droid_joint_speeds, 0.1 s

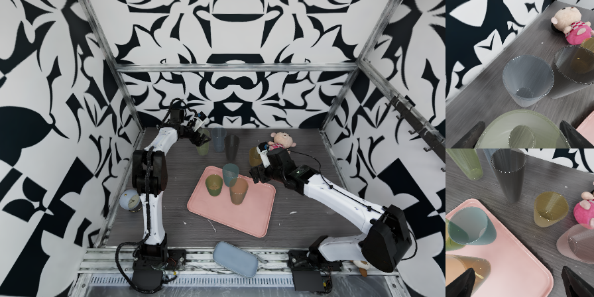R joints 36 76 58 -27 8 7, 321 -103 191, 64 30 -71, 43 -90 0, 89. L joints -5 124 105 -29 40 37, 545 156 163, 45 -67 -59, -83 -56 0, 81. Camera -146 61 896, 63 0 -78, 0 -100 0

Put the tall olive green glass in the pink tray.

[-0.29, 0.00, -0.05, 0.05, -0.08, -0.11, 0.00, -0.03, -0.11, 0.03, -0.37, 0.19, 0.36, 0.17]
